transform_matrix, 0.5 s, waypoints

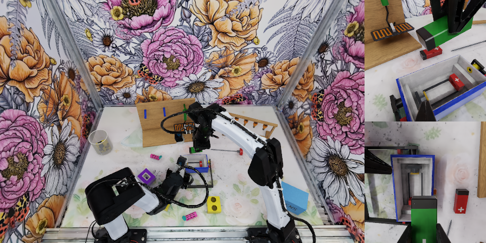R 339 -9 139, 1 18 -98, 100 3 2, 25. L 277 51 74, 86 -38 -34, -42 -91 -3, 0. Camera -134 67 880, 65 -1 -76, -1 -100 0
right matrix: -0.033 0.999 0.010 0.339 0.984 0.031 0.175 -0.009 0.175 0.016 -0.984 0.139; gripper: 0.025
left matrix: 0.296 -0.415 0.860 0.277 -0.169 -0.909 -0.381 0.051 0.940 -0.032 -0.339 0.074; gripper: 0.000

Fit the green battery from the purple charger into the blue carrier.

right matrix: 0.000 1.000 0.017 0.327 1.000 -0.001 0.031 -0.008 0.031 0.017 -0.999 0.101; gripper: 0.015
left matrix: 0.282 -0.371 0.885 0.281 -0.123 -0.929 -0.350 0.054 0.952 -0.010 -0.307 0.080
